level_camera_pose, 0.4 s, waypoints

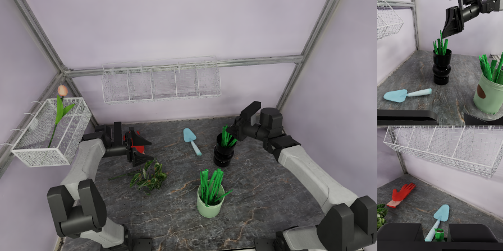R 160 603 492, -68 32 66, 71 7 70, 4. L -173 636 413, 95 18 26, 27 -2 -96, 74. Camera 858, -1 75 66, 100 2 0
R540651373432532566571507570004 L457659353595518526527498404074

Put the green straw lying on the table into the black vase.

R541655374432522570572500570002 L457659353595518526526498404074
